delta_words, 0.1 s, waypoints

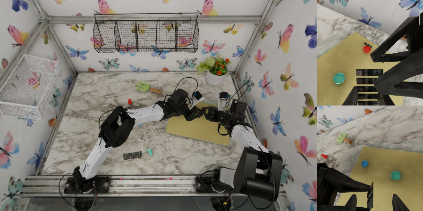R 253 739 479, -44 53 72, 86 47 19, 48. L 214 765 479, 87 47 14, 29 -26 -92, 31. Camera 878, 0 82 57, 100 0 0

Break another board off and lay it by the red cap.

R left 1 up 1 near 1 tipnear 2 cw 3 tipleft 4 close 22 L down 1 tipaway 0 close 11
